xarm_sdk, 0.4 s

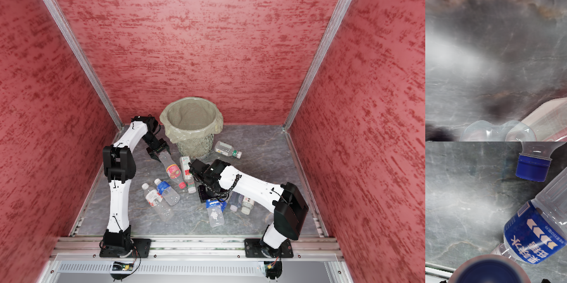R 174 -58 132, 3 7 -100, 26 -96 -6, 57. L 428 201 78, -16 -37 -92, 57 -79 21, 58. Camera -126 -60 885, 64 -1 -77, 0 -100 1
right.set_servo_cartesian([173.6, -57.7, 131.6, -176.7, -2.9, 14.9])
right.set_gripper_position(531)
left.set_servo_cartesian([428.1, 200.8, 77.7, 166.9, 19.9, 31.3])
left.set_gripper_position(540)

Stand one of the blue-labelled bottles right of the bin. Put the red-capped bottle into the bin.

right.set_servo_cartesian([293.9, -155.8, 182.8, -171.9, -29.7, 10.9])
right.set_gripper_position(431)
left.set_servo_cartesian([430.1, 206.6, 245.0, 147.6, 6.9, 34.9])
left.set_gripper_position(434)
